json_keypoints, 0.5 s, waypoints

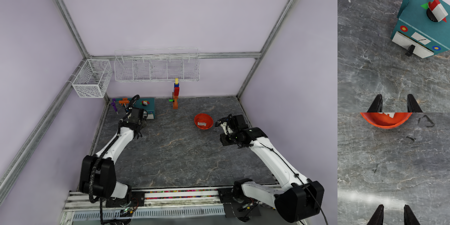R 262 -259 145, 40 7 -91, 18 -98 0, 23. L 390 253 147, 63 11 -77, 44 -87 23, 31. Camera -106 77 873, 63 -2 -78, -3 -100 0
{"right": {"points": [214.8, -267.5, 255.1, 258.6, -237.6, 145.4, 266.4, -279.9, 145.4]}, "left": {"points": [314.7, 240.1, 239.6, 400.8, 230.8, 152.7, 378.7, 274.8, 140.9]}}

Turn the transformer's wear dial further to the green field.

{"right": {"points": [214.8, -267.4, 255.4, 258.7, -237.3, 145.7, 266.5, -279.9, 145.6]}, "left": {"points": [251.8, 260.7, 257.3, 313.9, 235.0, 154.6, 310.8, 285.5, 152.6]}}
